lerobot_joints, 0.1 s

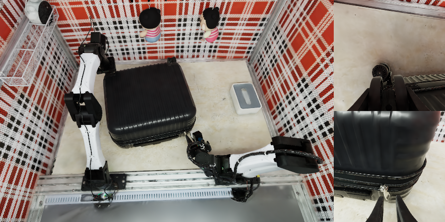R joints 83 64 4 33 58 21, 170 -97 109, 90 35 -25, 37 -93 1, 20. L joints -1 129 133 -69 -2 -9, 529 298 185, 41 3 -91, 13 -99 3, 45. Camera -166 17 930, 50 -1 -86, -4 -100 -1
{"right_j1.pos": 83.0, "right_j2.pos": 63.8, "right_j3.pos": 4.2, "right_j4.pos": 33.4, "right_j5.pos": 58.3, "right_j6.pos": 21.0, "right_grip.pos": 22, "left_j1.pos": -1.1, "left_j2.pos": 129.3, "left_j3.pos": 133.3, "left_j4.pos": -69.3, "left_j5.pos": -1.7, "left_j6.pos": -8.5, "left_grip.pos": 50}

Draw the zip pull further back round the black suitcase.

{"right_j1.pos": 86.4, "right_j2.pos": 83.2, "right_j3.pos": 4.5, "right_j4.pos": 57.5, "right_j5.pos": 67.6, "right_j6.pos": 18.2, "right_grip.pos": 23, "left_j1.pos": -1.9, "left_j2.pos": 128.5, "left_j3.pos": 132.4, "left_j4.pos": -69.9, "left_j5.pos": -1.6, "left_j6.pos": -2.2, "left_grip.pos": 1}
